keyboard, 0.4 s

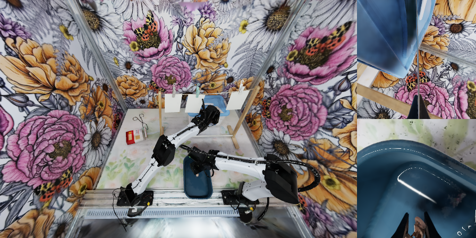R 104 758 222, -25 97 9, 86 18 48, 21. L 286 563 543, 69 26 68, -2 -93 38, 2. Camera 795, 0 76 65, 100 0 0

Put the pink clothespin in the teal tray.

R> x1 L> d1 s1 z40
